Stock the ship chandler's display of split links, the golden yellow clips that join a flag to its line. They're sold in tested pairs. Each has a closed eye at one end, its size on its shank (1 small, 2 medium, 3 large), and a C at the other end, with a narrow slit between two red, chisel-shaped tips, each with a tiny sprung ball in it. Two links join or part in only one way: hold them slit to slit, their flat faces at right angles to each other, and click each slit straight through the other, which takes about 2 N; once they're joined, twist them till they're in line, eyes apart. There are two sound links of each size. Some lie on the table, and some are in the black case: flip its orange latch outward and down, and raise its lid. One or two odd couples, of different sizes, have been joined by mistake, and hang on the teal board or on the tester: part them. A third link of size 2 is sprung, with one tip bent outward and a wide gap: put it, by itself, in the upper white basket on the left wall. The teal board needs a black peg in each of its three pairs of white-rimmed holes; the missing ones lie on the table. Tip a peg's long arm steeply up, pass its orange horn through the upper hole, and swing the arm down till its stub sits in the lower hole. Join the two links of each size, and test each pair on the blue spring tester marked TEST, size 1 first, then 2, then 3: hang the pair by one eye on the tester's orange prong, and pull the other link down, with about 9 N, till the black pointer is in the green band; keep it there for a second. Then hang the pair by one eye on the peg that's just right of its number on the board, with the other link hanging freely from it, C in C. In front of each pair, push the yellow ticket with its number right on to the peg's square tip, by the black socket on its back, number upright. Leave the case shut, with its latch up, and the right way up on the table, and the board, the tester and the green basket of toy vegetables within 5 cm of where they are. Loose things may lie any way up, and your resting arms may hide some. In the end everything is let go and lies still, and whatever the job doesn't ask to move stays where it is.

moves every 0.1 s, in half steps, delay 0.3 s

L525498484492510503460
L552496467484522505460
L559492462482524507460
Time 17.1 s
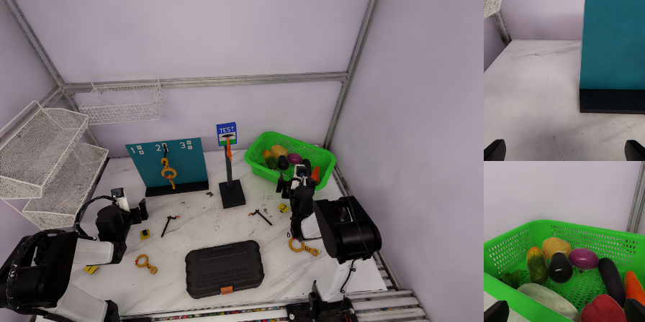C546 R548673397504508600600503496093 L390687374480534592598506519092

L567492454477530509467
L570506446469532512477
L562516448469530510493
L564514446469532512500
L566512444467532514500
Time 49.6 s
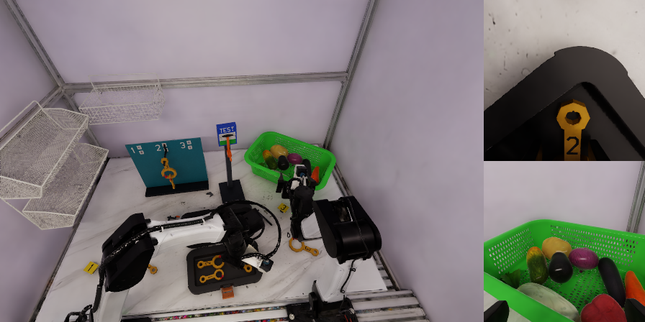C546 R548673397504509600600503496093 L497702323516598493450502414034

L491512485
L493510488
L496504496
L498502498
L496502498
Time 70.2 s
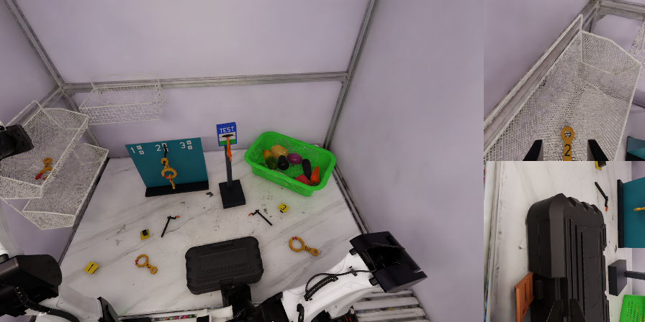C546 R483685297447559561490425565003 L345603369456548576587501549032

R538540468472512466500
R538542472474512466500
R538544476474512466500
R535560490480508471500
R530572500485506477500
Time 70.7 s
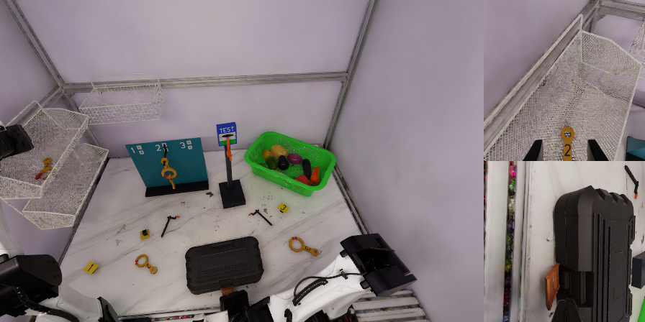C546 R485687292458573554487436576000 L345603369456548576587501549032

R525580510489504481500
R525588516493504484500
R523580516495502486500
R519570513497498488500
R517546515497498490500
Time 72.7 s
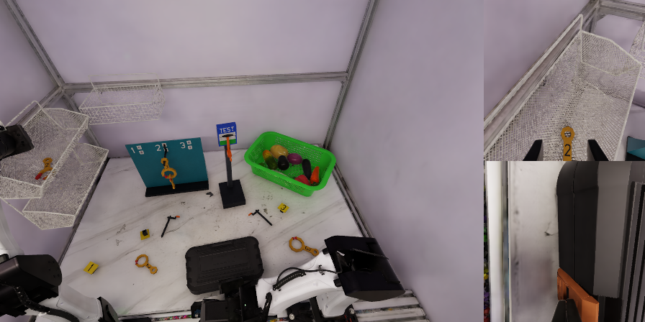C546 R485699302470582548485446583000 L345603369456548576587501549032

R509500509498498494500
R509500509
R509500509
R510500507
R510500507
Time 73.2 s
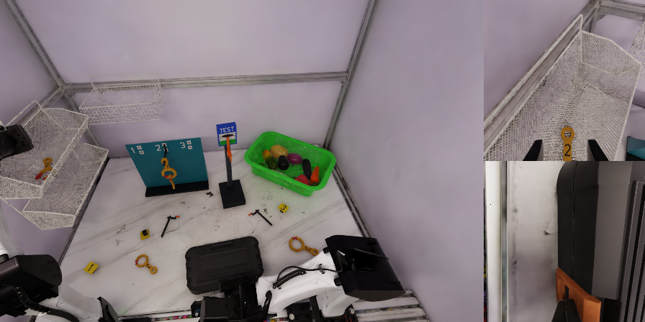C546 R485699302470583547483447583000 L345603369456548576587501549032

R508502505
R508502505
R506502502
R506500502
R504500502
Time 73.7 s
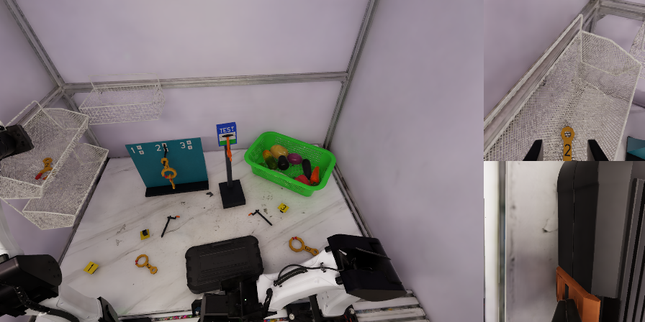C546 R486699303471584546482448583000 L345603369456548576587501549032

hold
hold
hold
R503488488 L528512500492504497500
R506474476 L556524502482508495500
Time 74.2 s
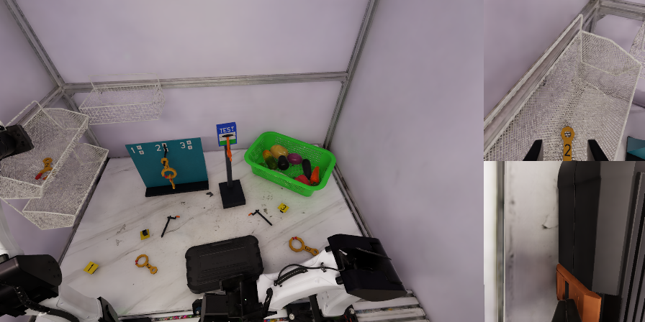C546 R486699303472584546482448583000 L345603369456548576587501549032

R506462466 L578534501474510492500
R502466466 L566526496476508492500
R502462472 L561528490474506492500
R505460480 L561542490470504492500
R505448482 L571556491465504490500
R503462482 L552550495471502490500
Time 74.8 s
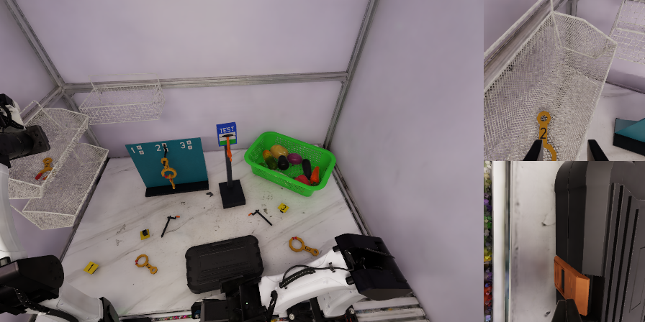C546 R487693300472583548482446582000 L357605370463555575591503542032

R505462484 L545556491470502492500
R507462484 L545562487470502492500
R503452482 L553570487470506492500
R501462482 L559586490471510490500
R503482484 L549592485472510492500
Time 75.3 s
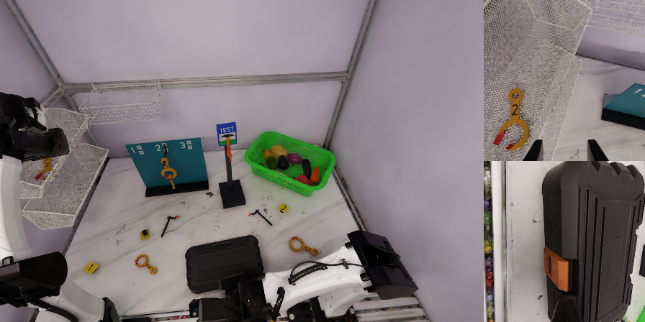C546 R487684300472583549483446582000 L369611369470567568593505536032

R505500484 L545586479478510495500
R503504484 L531548484490506497500
R499504484 L531540492496506498500
R495502484496496502500 L534544498496508498500
R495502486 L544564497490512495500
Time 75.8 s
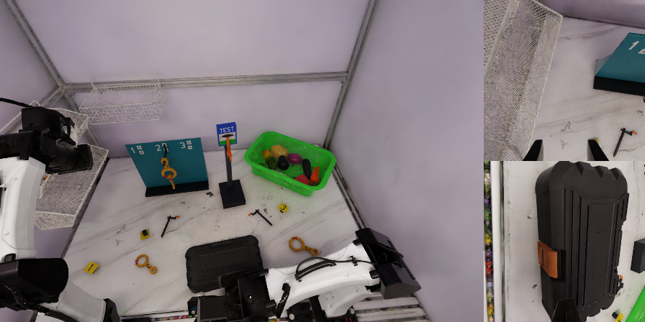C546 R488679300473583549483446582000 L380628367479581555596506527032

R497502490 L534548498492510495500
R496502494 L534548500492510495500
R496502494 L538552496494510496500
R496502496 L549568493490514495500
R496502496 L536550494492510495500
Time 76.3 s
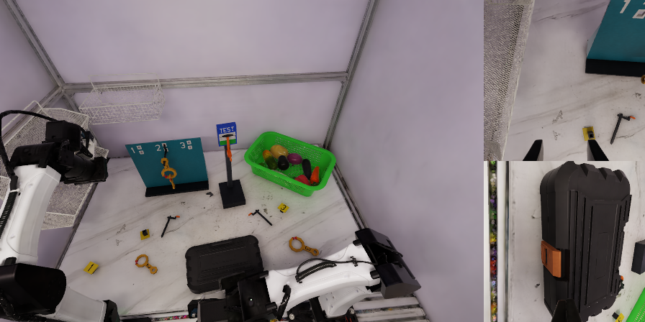C546 R488679299472583549482446582000 L386639365484585551598506521032

R498502496 L536548498492510495500
R498500498 L538554498492510497500
L549574493486514495500
L537556492488510495500
L534552494490510495500
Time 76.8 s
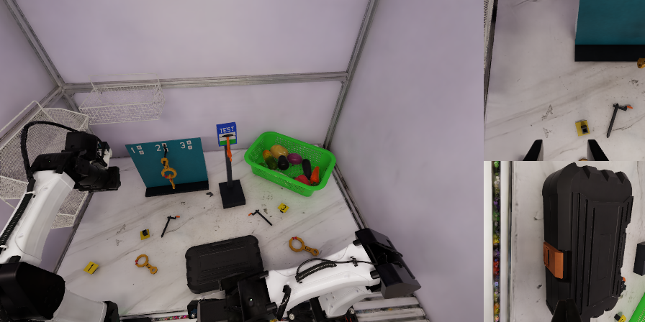C546 R488679298472583547482447583000 L393650364489588546599505513032

L538560494490510497500
L549580491484514497500
L539564491486510497500
L536562494486508497500
L538572494484508497500
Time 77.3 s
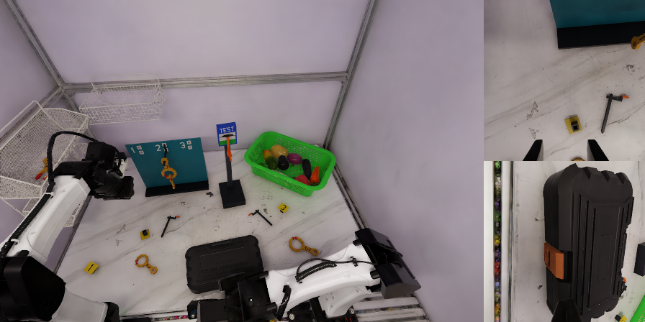C546 R487679298472584547482447583000 L401661363494591541600505504032

L547592491478512497500
L535576488480508497500
L535574488482508497500
L539574489484510499500
L545584487480512499500
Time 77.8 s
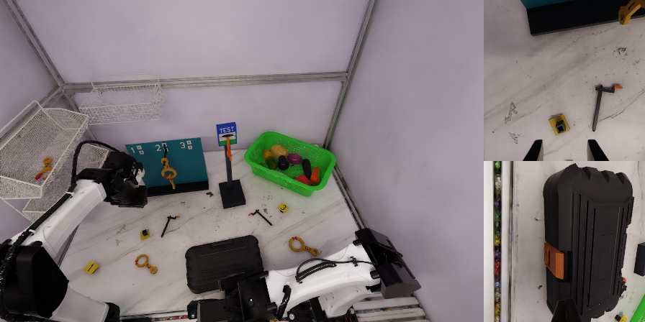C546 R487679298472584547482447583000 L409673362498594534600504496032

L535576486480508499500
L529566486482506499500
L525554486486504499500
L525554484484504499500
L521554481484504501500
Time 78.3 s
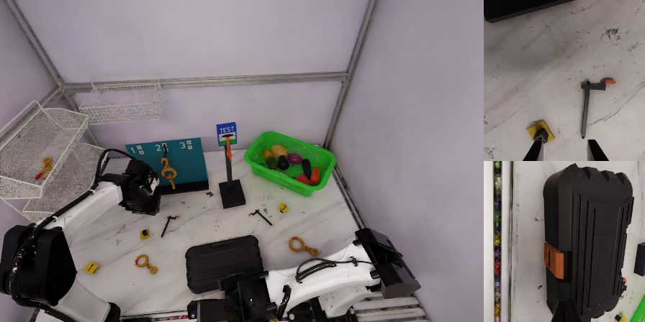C546 R487679298472584547482447583000 L416685362501596527599503488032

L515550481484504501500
L513544479484502501500
L511540479486502501500
L511538479486502501500
L510538477484502501500
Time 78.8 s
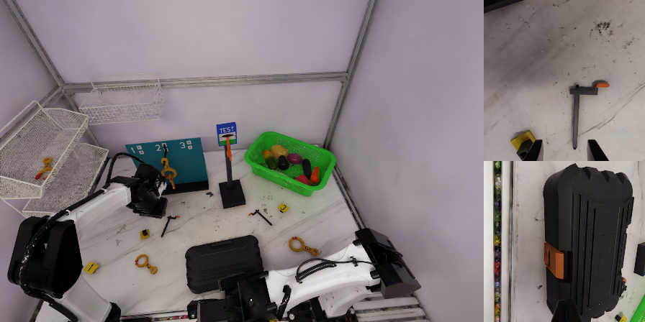C546 R487679298472584547482447583000 L420690362502597524599502485032

L510540477484502501500
L508536476484502501500
L505530478486500501500
L503526478486500501500
L501524478488500501500
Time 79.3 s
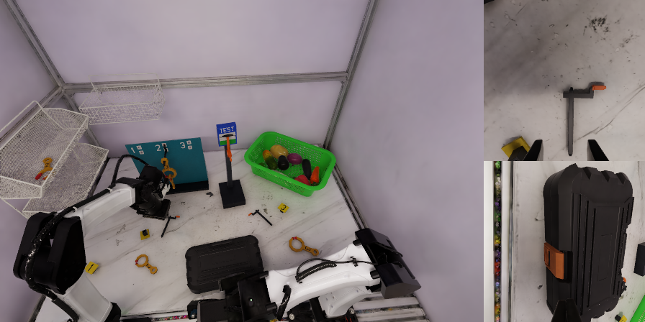C546 R487679298472584547482447583000 L422693362502597522599502483032

L501524478488500501500
L501522478488500501500
L499520478488500499500
L499514482490498499500
L497508486492498499500
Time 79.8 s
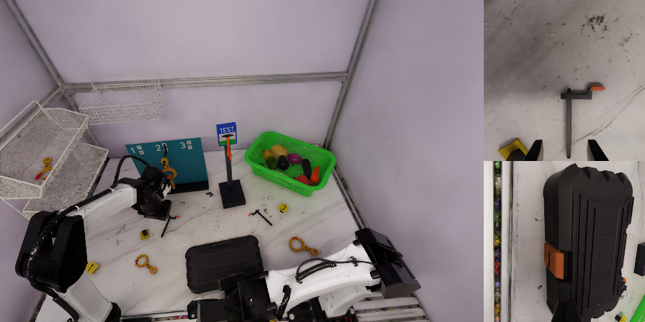C546 R487679298472584547482447583000 L422695362502598521598502482032

L497504492
L498502494
hold
hold
hold
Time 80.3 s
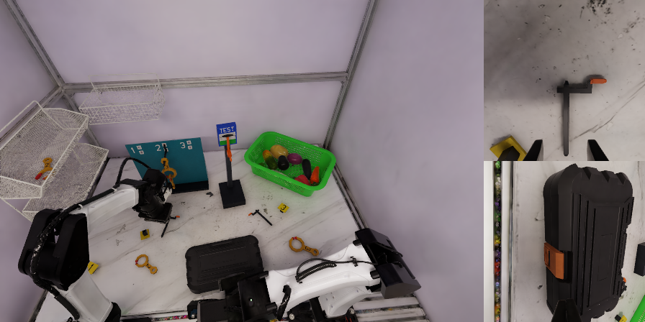C546 R487679298472584547482447583000 L422697359502599517598501483032

hold
L501514510
L503528516
L505534520
L507532520
L505526520
L503522518506500498500
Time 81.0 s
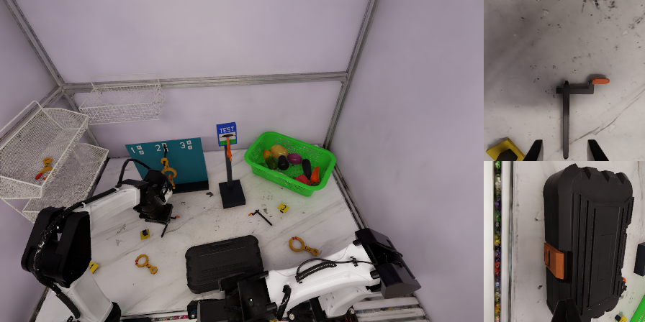C546 R487679298472584547482447583000 L422700359502599514599501483032

L503516516
L503516512
L503516512
L503518510
L501518508
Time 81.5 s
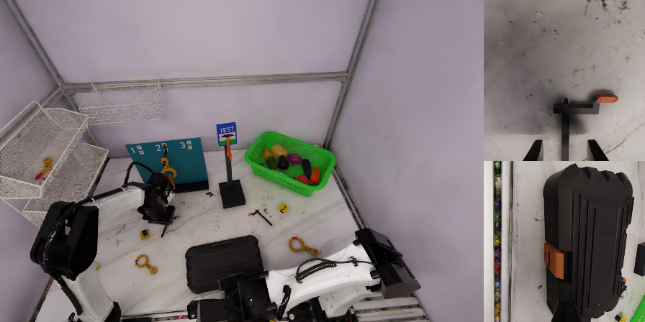C546 R487679298472584547482447583000 L423705361502599514599501483032

L501512508
L501506510
L503504510
L503504510
L503504510
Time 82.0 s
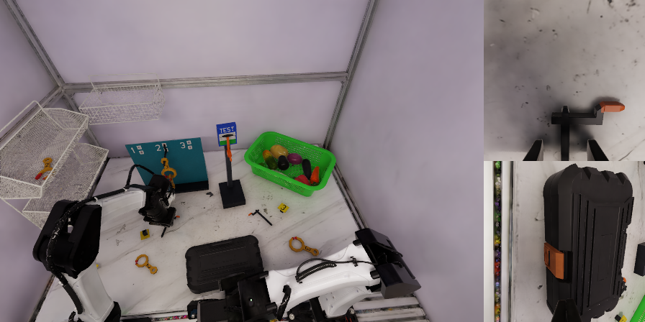C546 R487679298472584547482447583000 L423707361502599515599501483032

L501504510
L501504510
L501504510
L503504508504500498468
L503504508504500500468
L502504504502500500487
L498506500500500500495
L498504500500500500495
L500504498500500500495
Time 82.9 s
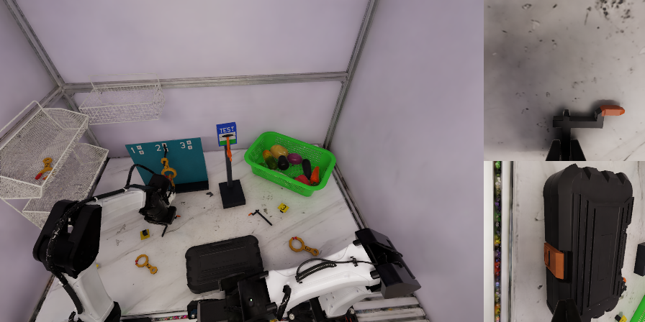C546 R487679298472584547482447583000 L423707362502599517599500483005

L510476495498500498495
L519448491494498496495
L547444493495492492495
L574440499499490486495
L586448502501488482495
L586458504499484484495
L585464514499480488495
L589470522501480490495
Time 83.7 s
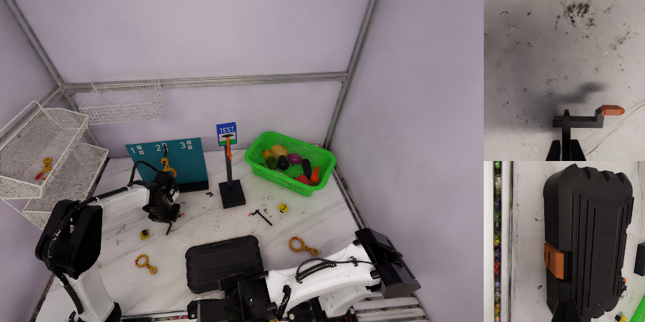C546 R487679298472584547482447583000 L430703362506599515599497485005

L586478528498480498495
L580480535498478506495
L573480543497478512495
L546478529499482512495
L529486520499484514495
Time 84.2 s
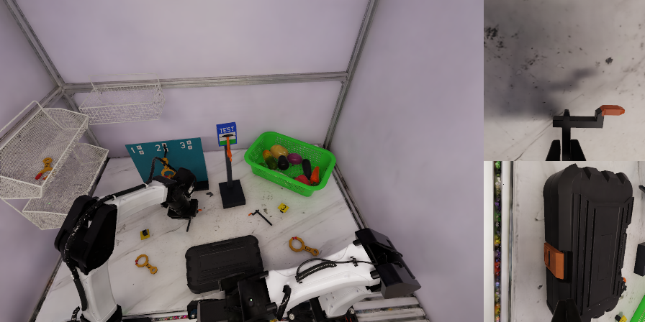C546 R487679298472584547482447583000 L449701365511598515599490493005

L515492513497484514495
L519496519499486514495
L521496515499490512495
L513488509501494512495
L504488504501496508495
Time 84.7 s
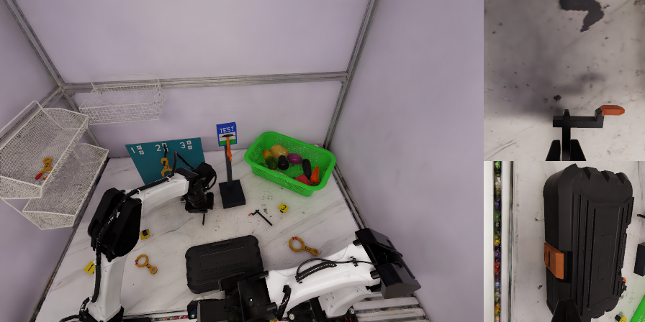C546 R487679298472584547482447583000 L460703372505599515600495502005

L496490502501496508495
L494494502502496506495
L494500502502498506495
L496500502
L496502500
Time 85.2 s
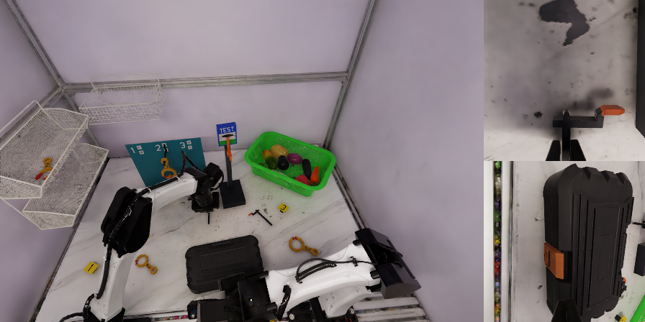C546 R487679298472584547482447583000 L463706374502599515600497506005

L496500500
L494498498
L494498496
L494498494500500506495
L494498494498500506495
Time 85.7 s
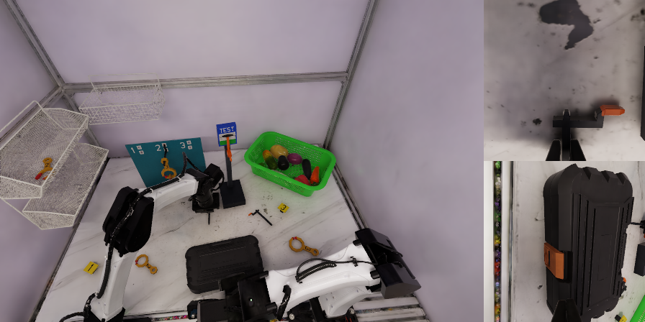C546 R487679298472584547482447583000 L463707375501599515600498507005

L494498494498500506495
L494498494
L494496496
L496496498
L496496498
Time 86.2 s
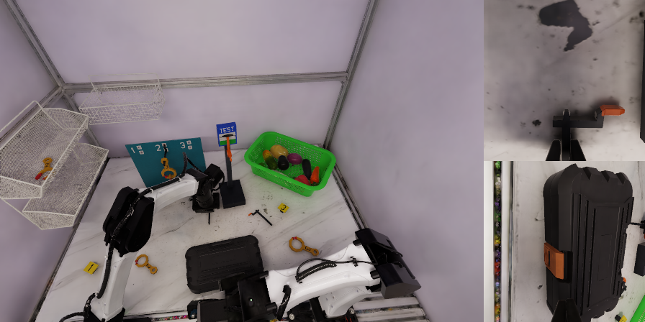C546 R487679298472584547482447583000 L464707375501599516600498506005

L498496498
hold
hold
hold
hold
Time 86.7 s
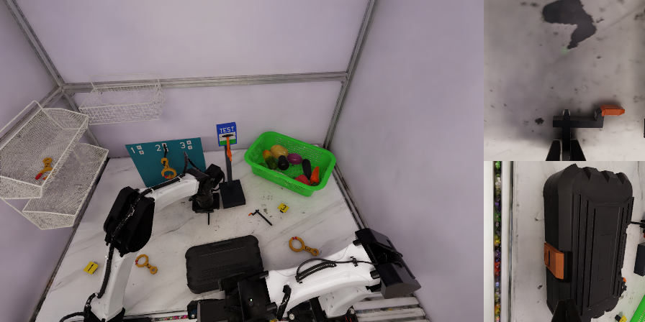C546 R487679298472584547482447583000 L463707375499599515600500507005

hold
L502498502
L502498502
L502498502
L502498502
L502498502
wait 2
R494500530498514506528 L500498502502500500523
R488500559495530512528 L500498500502500500523
R488500557495528512520 L500498500500500500518
R480500563493532516500 L496472498
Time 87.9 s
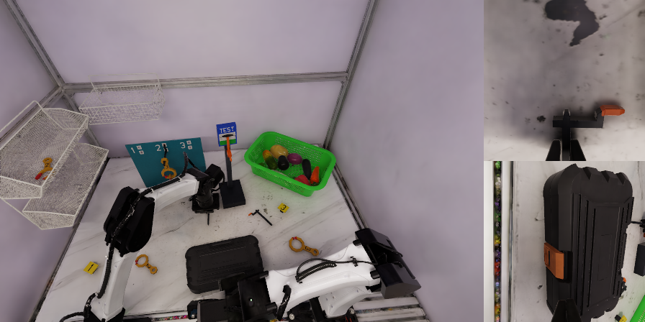C546 R487679298472583547482447583004 L463707374499599514600500507007

R474502566491536519500 L494446496
R475504550491530517500 L496444498
R473510552491532517500 L477432486506500498500
R471512552491532517500 L458424473510500499500
R471512548491530517500 L454426471512502499500
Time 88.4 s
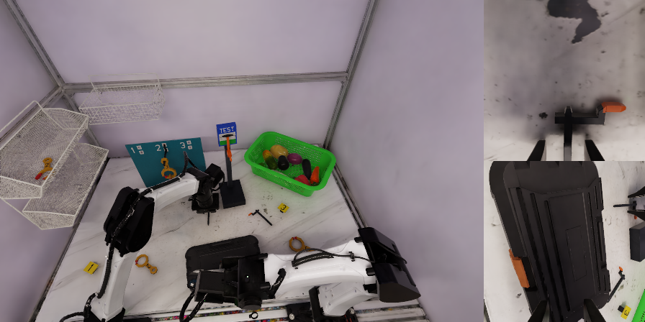C546 R487678311476582552503447585027 L462706374498599513600501507027

R472510556491532519500 L450428471516502497500
R472508554491530519500 L442440468518504499500
R472508556491532519500 L436452464516504501500
R470510558493532522500 L436446466518504499500
R470512560493534522500 L440442470522504497500
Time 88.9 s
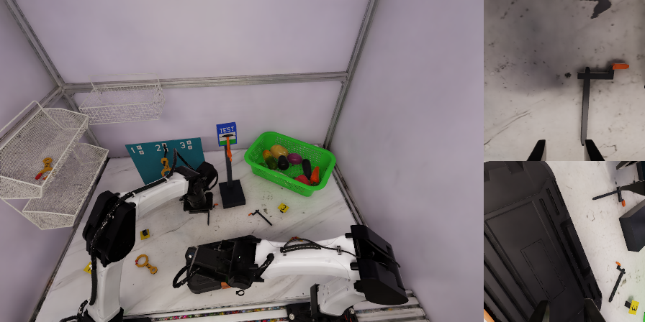C546 R484678322480582554523450583027 L457696367498599516600501506027

R470512558493532522500 L442446470522504497500
R468510560493534522500 L440446468522506499500
R468512560492534524500 L440448468522506499500
R470514558492534524500 L440452468520506499500
R468522554492534524500 L438452466518506499500
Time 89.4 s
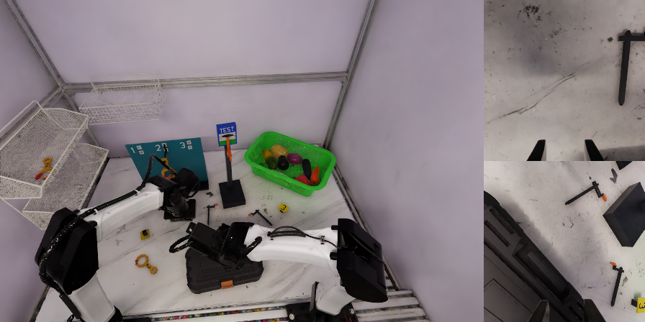C546 R482678334485581557545455577027 L445688356499597523600500504027

R467528552490534523500 L438452464518506501500
R465530548490532523500 L442456464518506501500
R467534548488534523500 L439458458516506503500
R467536548488536525500 L435460454516506503500
R465536544488534525500 L437464454514506503500
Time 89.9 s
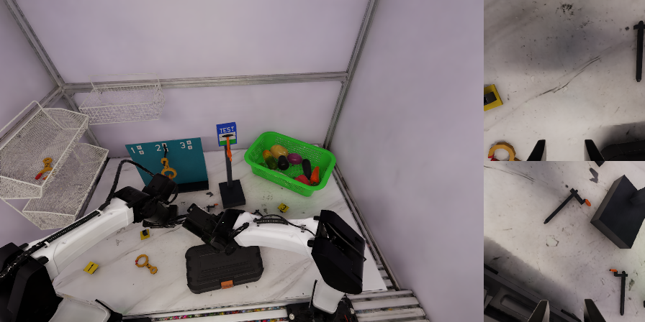C546 R478680345489581557564462567027 L433680348501594533600499502027

R463542552488538527500 L458476469508506505500
R460544558488542529500 L479488485504506504500
R458548565488548531500 L494502496500506502500
R460550567486550531500 L496502500
R471540544488538525500 L496502500
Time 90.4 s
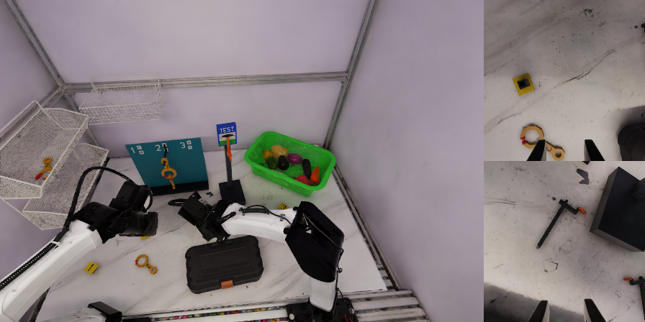C546 R473685354492583556580472553027 L423672340501591542600499501027

R473540538488536523500 L496502500
R478538533489532521500
R475540538491532519500
R486540527491524513500 L502496502
R491538521489522511500 L502496504
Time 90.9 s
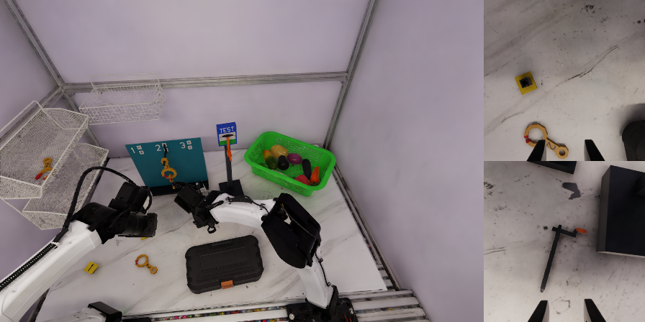C546 R467690365494584554594486532027 L422673339500591541600500499027

R491534517489520509500 L502496504
R489532519491518509500 L502498504
R493536518491518507500 L502498504
R495538516491516507500
R495538516491516507500
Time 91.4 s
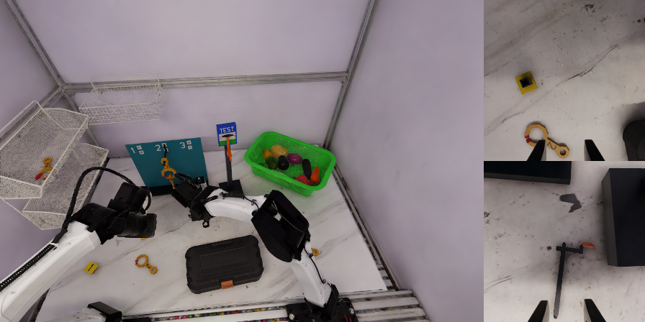C546 R464692370494584553598494519027 L422673339501591541600500498027

R495536516491514507500
R495532514492512505500
R497530510492510503500
R500528506492506503500
R502530502492504501500
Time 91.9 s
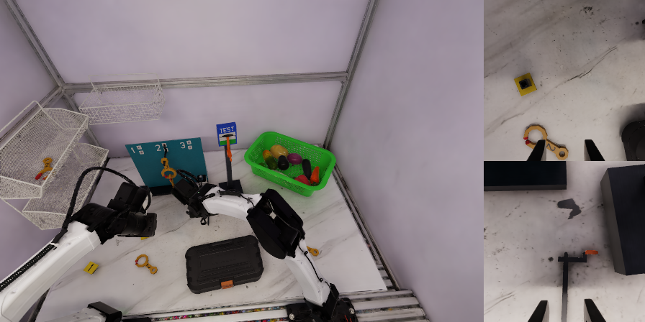C546 R462694373495585553599498511027 L422673340501591542600499498027

R502530502494504502500
R502528502494504502500
R502528502494504502500
R502526502
R500518500
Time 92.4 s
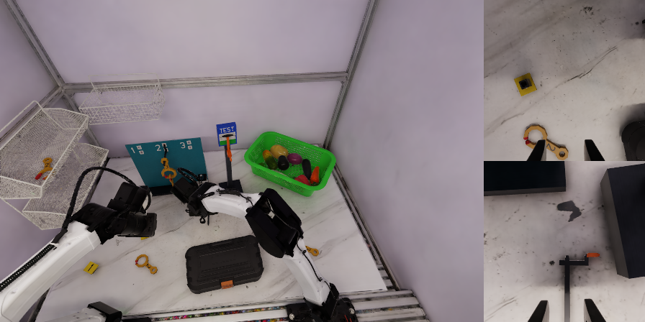C546 R462695374496585552600500509027 L422673340501591542600499498027

R498508500
hold
hold
hold
hold
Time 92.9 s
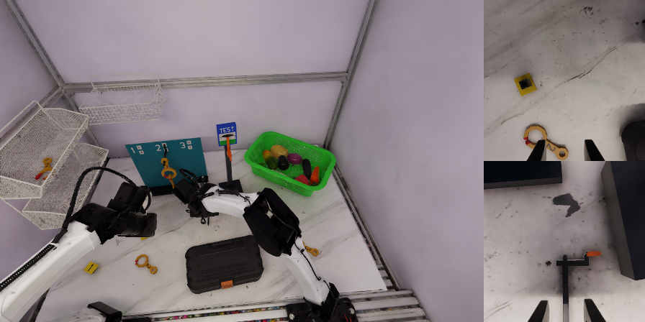C546 R462698374496587549600500507027 L422673340501591542600499498027

hold
R501514508
R503524516
R503526518
R503530516
R499526512
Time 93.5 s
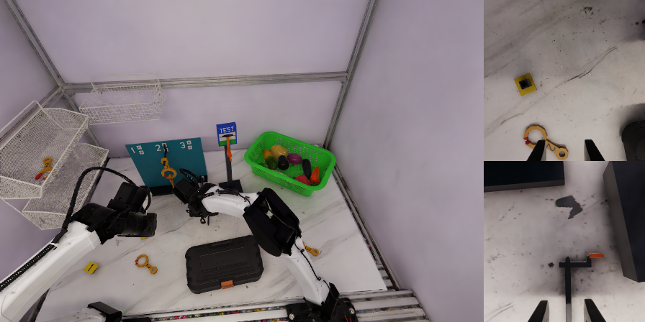C546 R462698375495586550600501507027 L422673340501591542600499498027

R497522508
R498518506
R502520504
R504524504
R504528502
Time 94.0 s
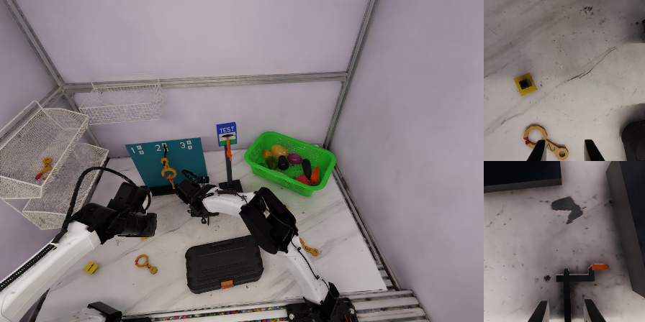C546 R462703377496587550600502506027 L422673340501591542600499498027

R506528500
R506522498
R506516498
R504510500
R506510500
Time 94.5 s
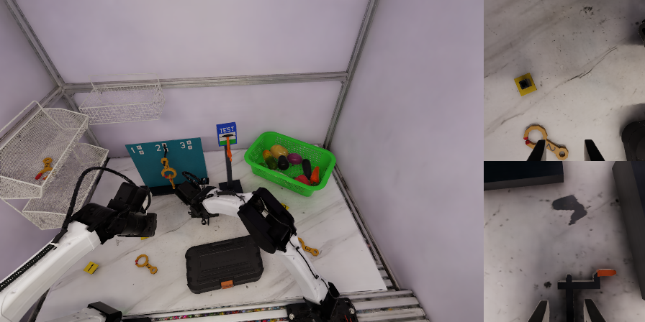C546 R462706378495586550600502506027 L422673340501591542600499498027

R506510498
R506510498
R506510498
R504508498
R502504500
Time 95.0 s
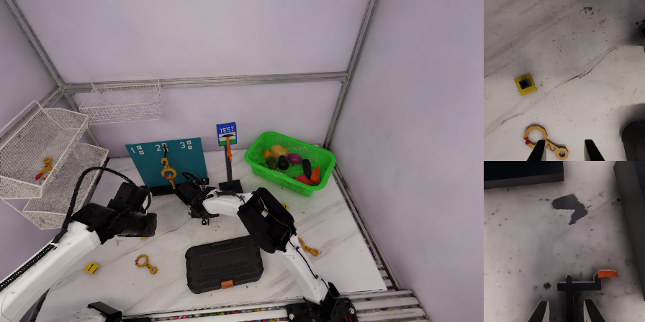C546 R462706378495586550600502506027 L422673340501591542600499498027

hold
hold
R502502500500500500473
R502502500500500500473
R502502498500500498488
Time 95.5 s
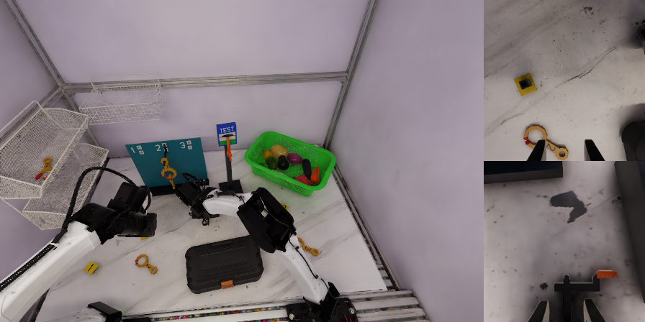C546 R462707378496587550600501507027 L422673340501591542600499498027

R502502498
hold
R502502498
R500472494
R499442492
R499430490500500500496
R497404488 L510498501506508504500
R493376491505500508496 L522496501511516509500
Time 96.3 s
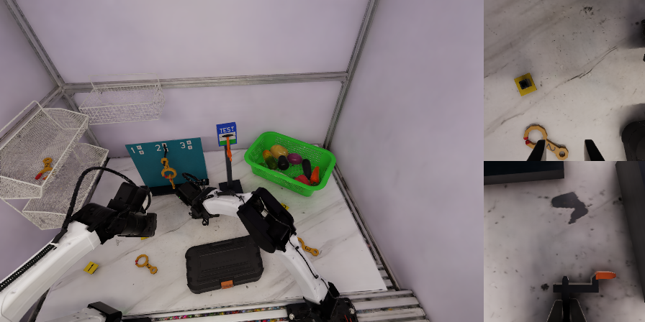C546 R462707378496587550600501508005 L422673340501591542600499498027

R488352493509500513496 L528494504517522513500
R487332491513502515496 L532490504521526515500
R486358493511502515496 L518490507517518511500
R489364487511502513496 L517488509519518513500
R495370482509502511496 L519488511519518513500
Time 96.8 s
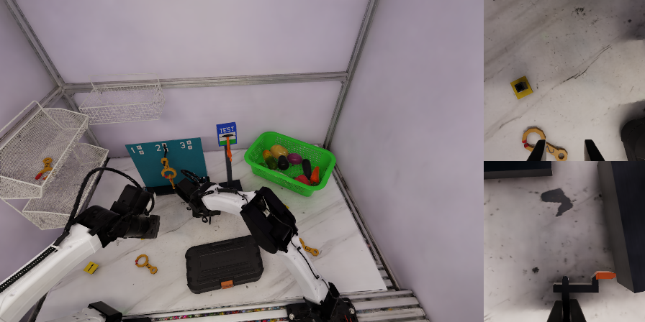C546 R465700376500589546600496508005 L425673339501589545600503491027

R495386484509502511496 L518492507517516511500
R493368484511502513496 L519488509519516513500
R495354484513502513496 L521486511521518515500
R495342482513502513496 L529484512523522516500
R499364484513502513496 L519488511519516511500
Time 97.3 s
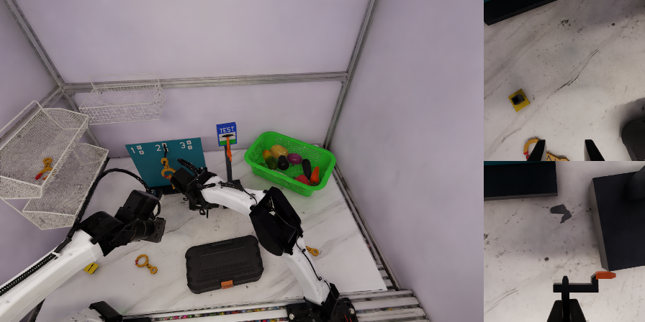C546 R464687374499588547600498508005 L429672340501585552598510481027

R523372481512502507496 L521486511523516514500
R545378481510500499496 L525484512525520516500
R549380485510498499496 L529482510525520516500
R567386488512494495496 L529480512527520516500
R583396487513490489496 L529478514529518516500
